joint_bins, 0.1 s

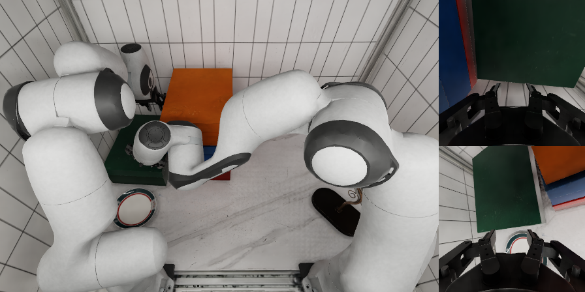R joints 39 24 22 -110 -51 159 73, 357 331 226, 40 38 -84, -19 -86 -48, 55. L joints 10 25 -6 -105 2 142 136, 689 360 189, 20 0 -98, -4 100 -1, 42. Camera -125 57 881, 64 0 -77, 0 -100 -1

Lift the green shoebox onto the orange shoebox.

133 133 124 131 121 129 133 164 125 133 130 135 133 123 127 126
